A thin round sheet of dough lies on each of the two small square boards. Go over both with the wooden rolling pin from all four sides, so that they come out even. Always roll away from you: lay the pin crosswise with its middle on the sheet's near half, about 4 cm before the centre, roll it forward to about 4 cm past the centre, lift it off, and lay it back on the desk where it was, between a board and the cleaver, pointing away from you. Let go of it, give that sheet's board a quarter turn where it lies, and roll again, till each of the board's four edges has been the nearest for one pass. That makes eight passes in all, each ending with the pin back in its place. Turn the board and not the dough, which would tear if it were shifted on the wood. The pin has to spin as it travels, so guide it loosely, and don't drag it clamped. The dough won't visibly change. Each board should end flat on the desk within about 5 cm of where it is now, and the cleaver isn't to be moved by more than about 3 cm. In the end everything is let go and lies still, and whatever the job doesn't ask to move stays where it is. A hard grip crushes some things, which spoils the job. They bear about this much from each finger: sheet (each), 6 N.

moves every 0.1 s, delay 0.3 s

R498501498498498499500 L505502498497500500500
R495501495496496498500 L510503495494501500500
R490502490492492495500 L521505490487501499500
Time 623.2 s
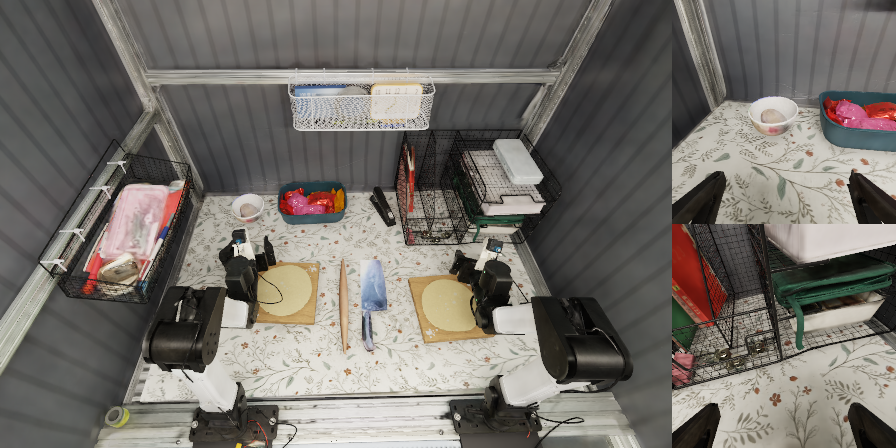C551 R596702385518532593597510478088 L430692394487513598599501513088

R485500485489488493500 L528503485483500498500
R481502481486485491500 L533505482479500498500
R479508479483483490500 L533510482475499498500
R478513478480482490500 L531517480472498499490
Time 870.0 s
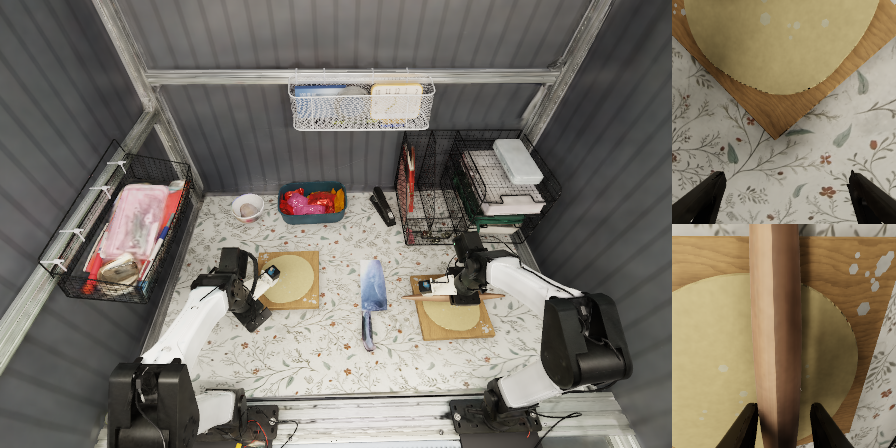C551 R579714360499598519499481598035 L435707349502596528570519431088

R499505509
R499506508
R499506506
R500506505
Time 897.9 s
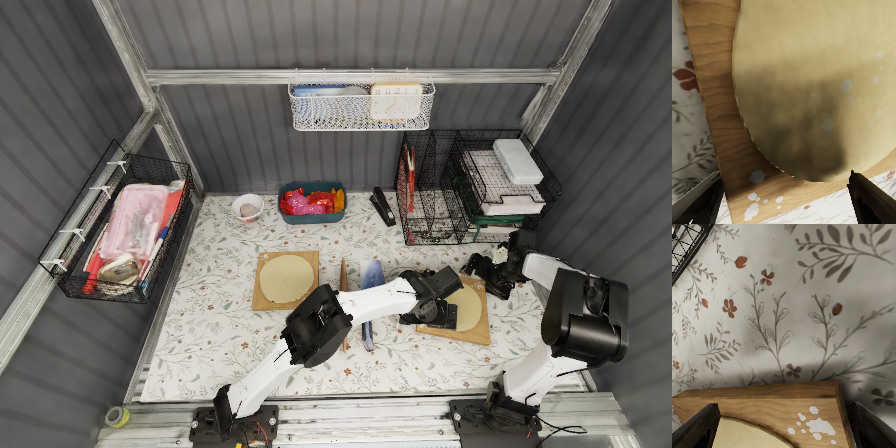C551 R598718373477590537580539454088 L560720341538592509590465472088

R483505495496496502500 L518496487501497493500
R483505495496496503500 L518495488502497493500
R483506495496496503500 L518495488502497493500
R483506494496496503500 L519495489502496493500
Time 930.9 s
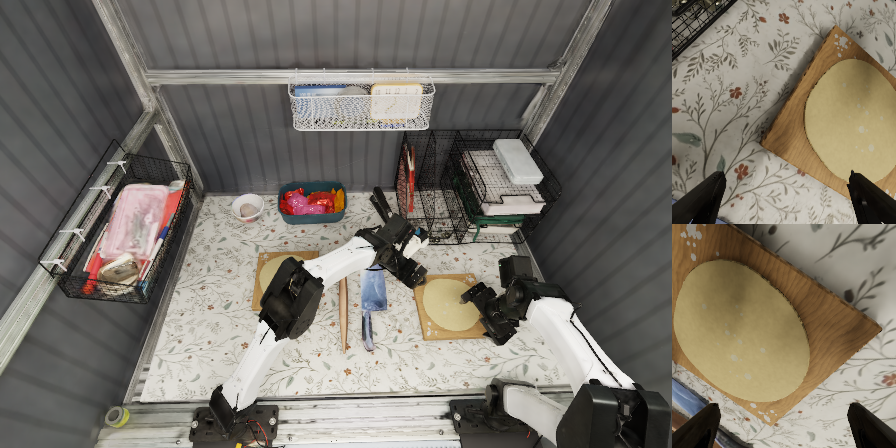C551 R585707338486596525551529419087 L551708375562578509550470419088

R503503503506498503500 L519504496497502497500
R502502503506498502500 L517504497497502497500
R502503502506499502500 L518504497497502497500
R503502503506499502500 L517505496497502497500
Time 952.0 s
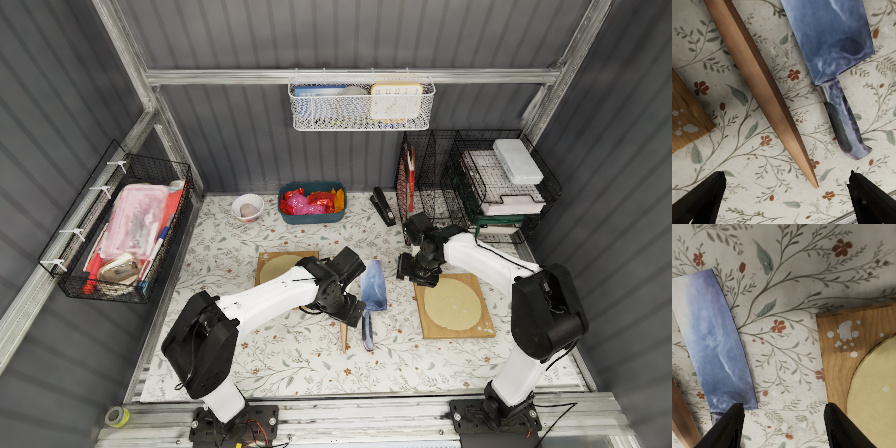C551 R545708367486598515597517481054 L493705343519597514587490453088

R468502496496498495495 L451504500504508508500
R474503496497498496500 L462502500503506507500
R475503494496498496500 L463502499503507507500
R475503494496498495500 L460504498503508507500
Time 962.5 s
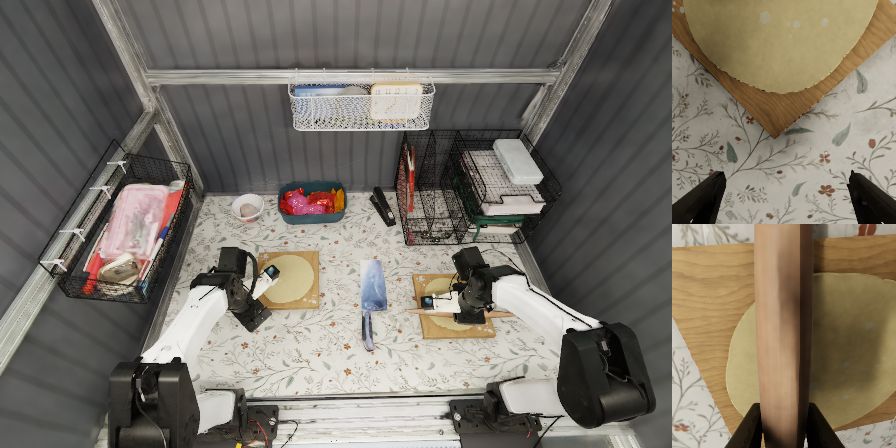C551 R580714345504599514504486599027 L435706348502596527570518431088

R498498505504496504490
R496499505504497504490
R496499504504497504490
R496498503503498504490
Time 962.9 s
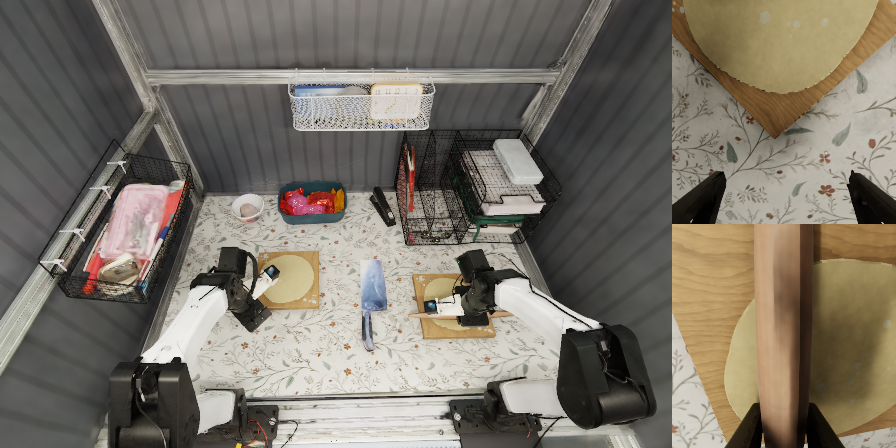C551 R581716345503599515499485599027 L435706348502596527570518431088

R496497503503498504490
R496496504503499504490
R496496503503499504490
R496496503503499504490
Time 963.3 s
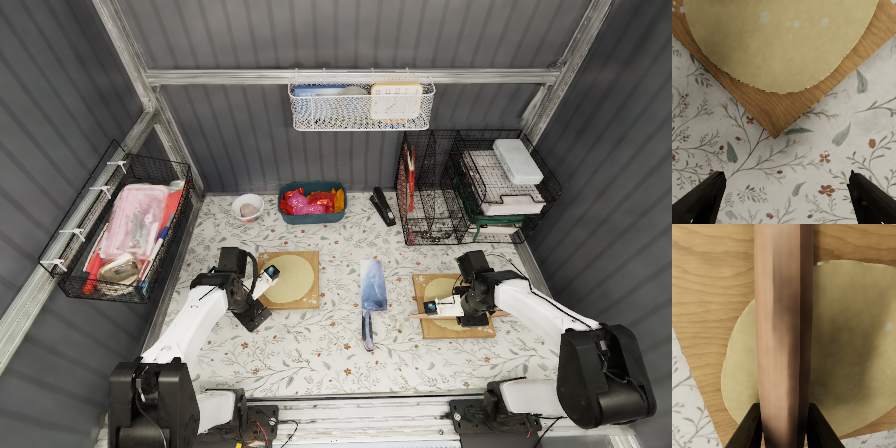C551 R581716345503599516498484599027 L435706348502596527570518431088

R497497502502499504490
R498497502502499503490
R498498501
hold
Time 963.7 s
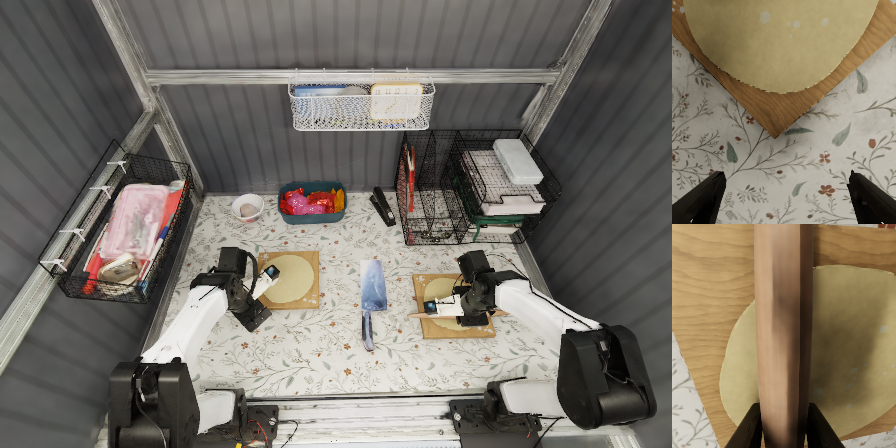C551 R581716346501599516498484599027 L435706348502596527570518431088

hold
hold
hold
R500500500500500499514
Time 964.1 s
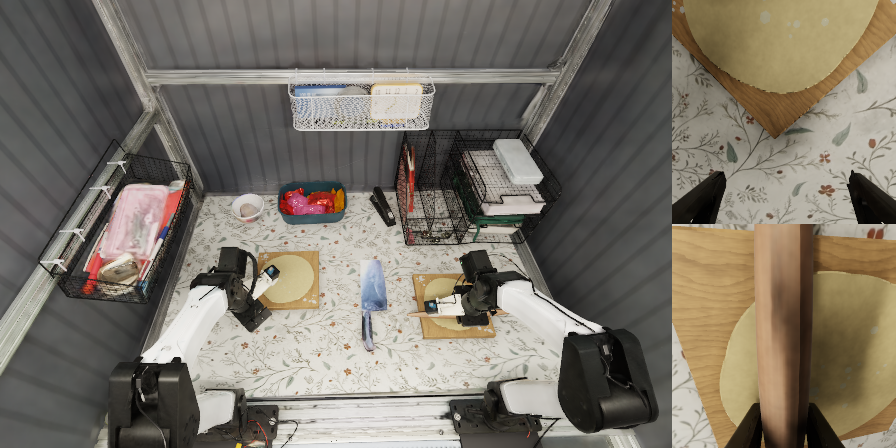C551 R580715346499598518497482598027 L435706348502596527570518431088

R500500500500500499508
hold
hold
hold
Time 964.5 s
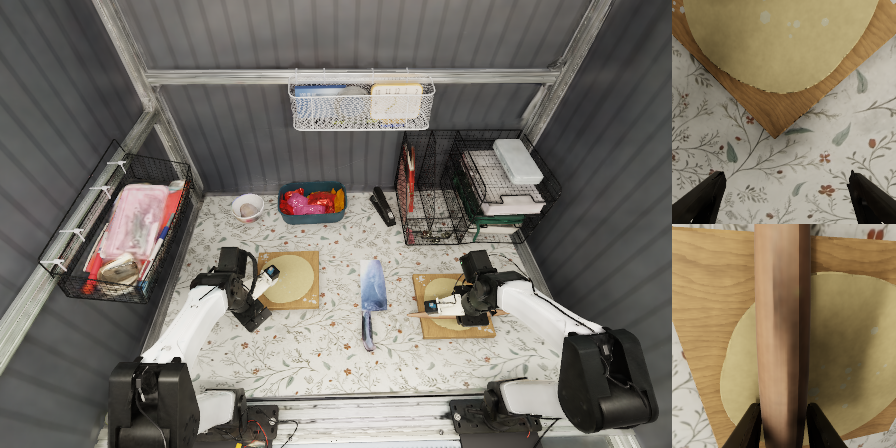C551 R580715346499598518497482598033 L435706348502596527570518431088

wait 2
R502500506
R501501512
R500501525
R499499536
R499497533
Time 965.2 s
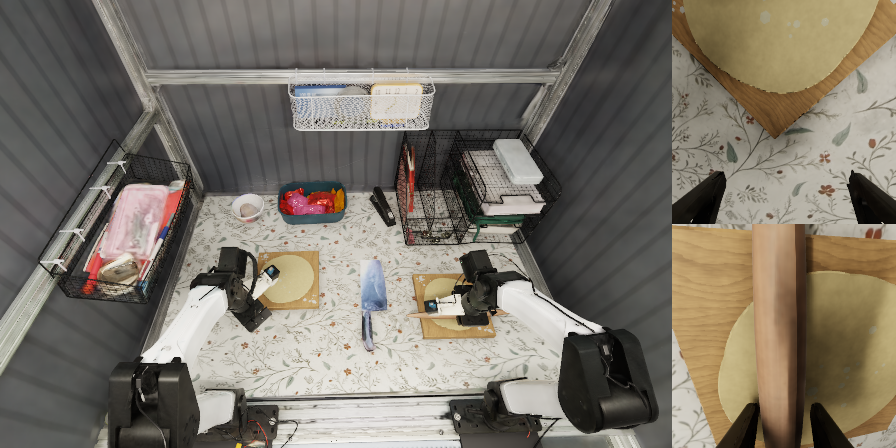C551 R580716346499598518497482598035 L435706348502596527570518431088

R500495533503500500500
R501496529
R501498528
R501499523
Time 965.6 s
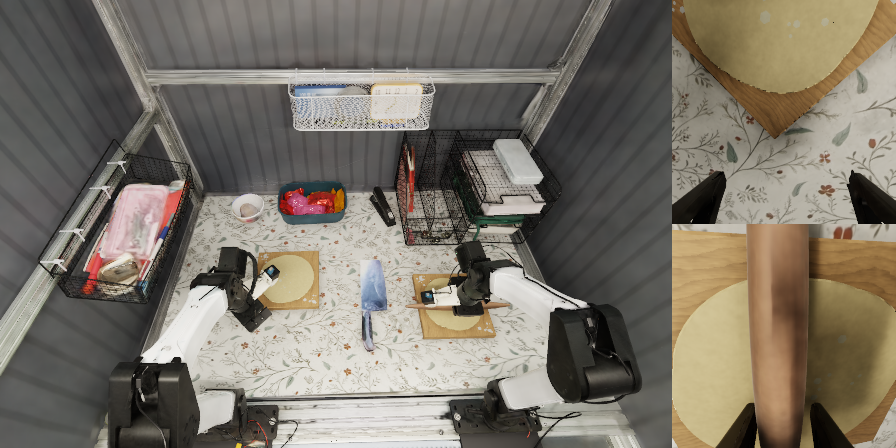C551 R580716354499599517497483599035 L435706348502596527570518431088

R501499520
R501499518
R501499516
R501500515
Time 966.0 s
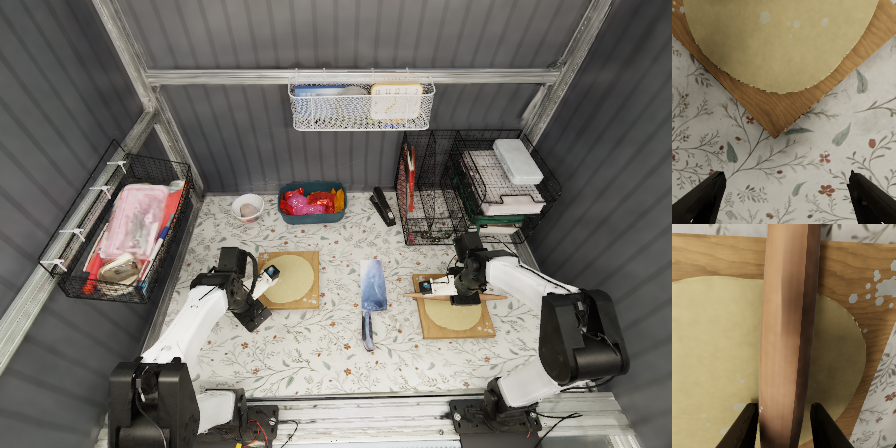C551 R580716361499598518498482598035 L435706348502596527570518431088

R501499515
R501500513
R501500513
R501500512
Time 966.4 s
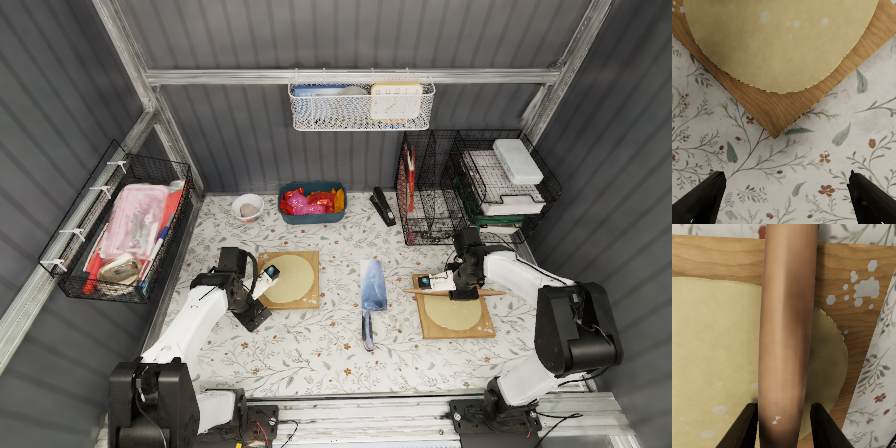C551 R579716364499598518498482598035 L435706348502596527570518431088

R501500511
R501500509
R502500507
R502500506
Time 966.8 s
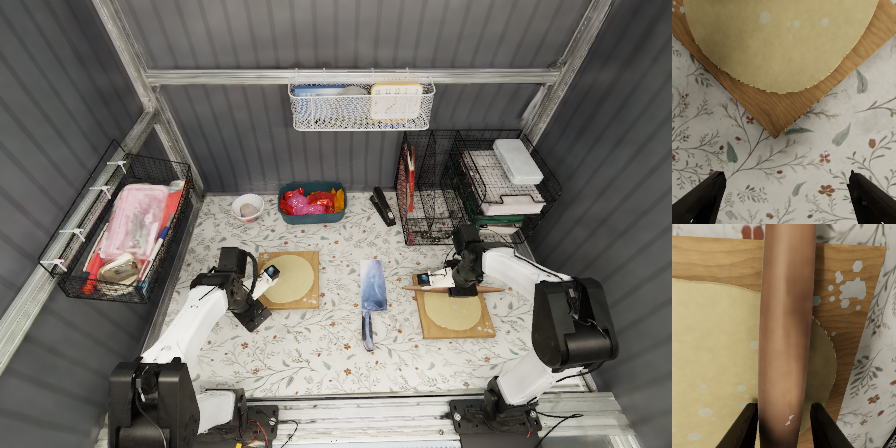C551 R579716366499598518498482598035 L435706348502596527570518431088

R502500506
R501500506
R501500505
R500501503
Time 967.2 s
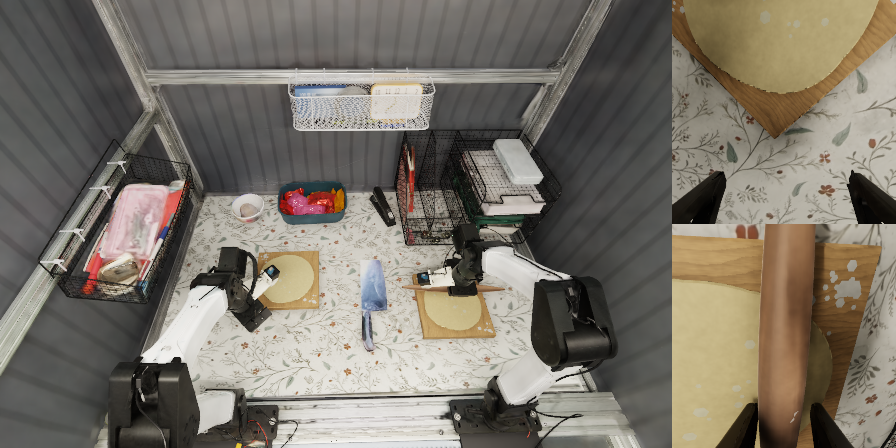C551 R579716367499598518498482598035 L435706348502596527570518431088

hold
hold
hold
hold
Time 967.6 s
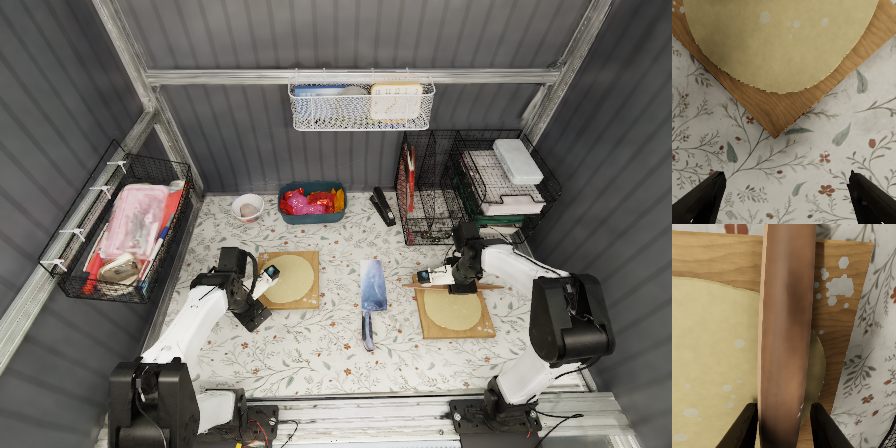C551 R580716368500598518497482598035 L435706348502596527570518431088

R500500500500500501484
R500500500500500501484
R500500500500500501491
R499500500500500500492
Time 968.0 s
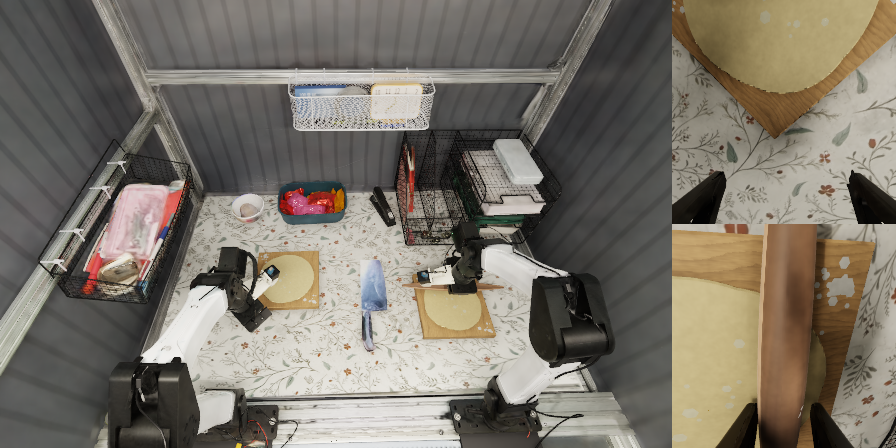C551 R580716368500598518497482598032 L435706348502596527570518431088

R499499500500500500492
R499496500
R499493500
R495485500500502501490
R490478498500505501490
R478477495499512502490
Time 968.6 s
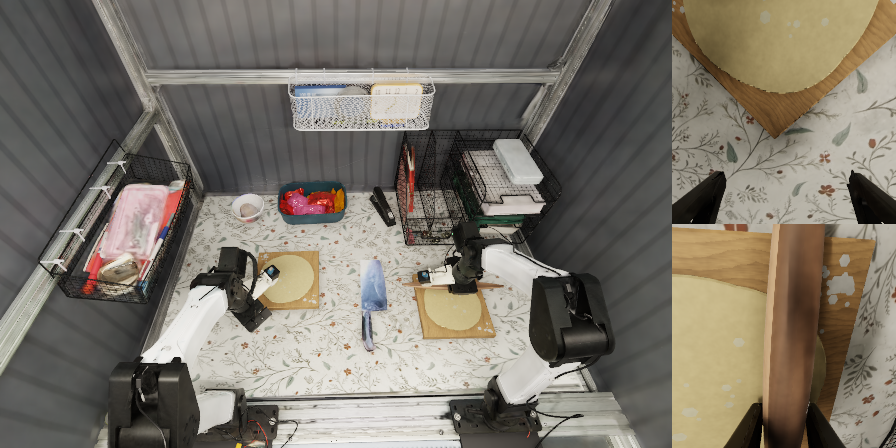C551 R580716368499598518497482598028 L435706348502596527570518431088

R468478492498519502490
R461483489497524502490
R461489489497529502490
R463496489496532501490
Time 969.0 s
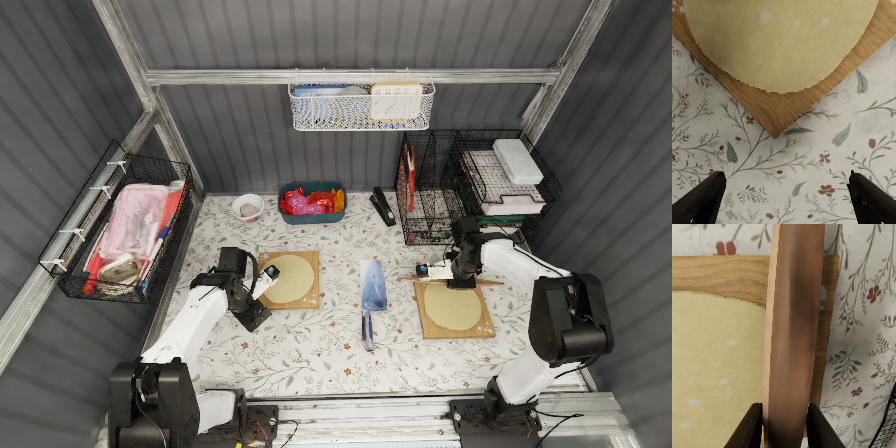C551 R577711369499598518502482598028 L435706348502596527570518431088

R464501489495534501490
R464501490495534500490
R465499491496534500490
R465498492497534501490
